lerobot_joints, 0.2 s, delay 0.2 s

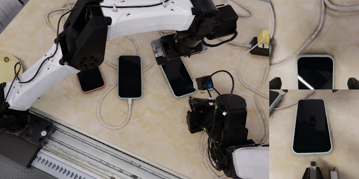R joints 31 83 8 37 -9 -5, 250 -126 32, 61 53 -58, 65 -76 -1, 9. L joints -48 146 134 -81 -19 -91, 365 -18 63, 23 24 -94, 68 -74 -2, 93. Camera -88 -94 702, 41 18 -89, 40 -91 0
{"right_j1.pos": 31.4, "right_j2.pos": 83.3, "right_j3.pos": 8.2, "right_j4.pos": 37.4, "right_j5.pos": -8.8, "right_j6.pos": -5.1, "right_grip.pos": 9, "left_j1.pos": -47.7, "left_j2.pos": 145.8, "left_j3.pos": 134.5, "left_j4.pos": -81.5, "left_j5.pos": -19.1, "left_j6.pos": -91.0, "left_grip.pos": 99}

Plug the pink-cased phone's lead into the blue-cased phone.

{"right_j1.pos": 31.4, "right_j2.pos": 83.3, "right_j3.pos": 8.2, "right_j4.pos": 37.4, "right_j5.pos": -8.8, "right_j6.pos": -5.1, "right_grip.pos": 0, "left_j1.pos": -47.7, "left_j2.pos": 146.0, "left_j3.pos": 134.3, "left_j4.pos": -81.5, "left_j5.pos": -19.2, "left_j6.pos": -91.0, "left_grip.pos": 100}
